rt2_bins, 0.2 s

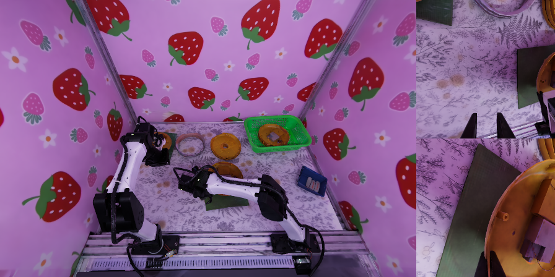R 236 64 71, 46 -19 -87, 42 -82 39, 3. L 306 272 186, 19 -28 -94, -1 -96 29, 21. Camera -118 77 874, 64 -1 -77, -1 -100 0

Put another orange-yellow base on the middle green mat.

0 126 130 121 128 128 128 255 128 128 128 128 128 128 200
